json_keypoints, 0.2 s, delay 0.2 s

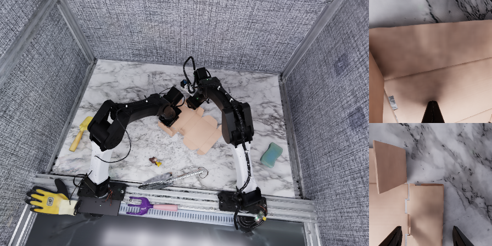R 480 -56 26, 20 30 -93, 81 -58 -1, 56. L 374 32 15, 23 -20 -95, 73 -61 31, 0. Camera -106 -50 915, 46 3 -89, 9 -100 2
{"right": {"points": [456.1, -92.2, 137.8, 448.9, -34.1, 26.3, 510.8, -78.3, 25.3]}, "left": {"points": [346.5, 55.6, 129.4, 381.7, 25.7, 18.2, 367.0, 37.8, 12.1]}}

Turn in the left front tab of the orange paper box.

{"right": {"points": [456.4, -89.7, 127.0, 449.5, -31.4, 16.0, 510.1, -74.5, 14.5]}, "left": {"points": [338.1, 61.2, 111.5, 364.5, 38.0, -3.6, 349.3, 50.4, -7.9]}}
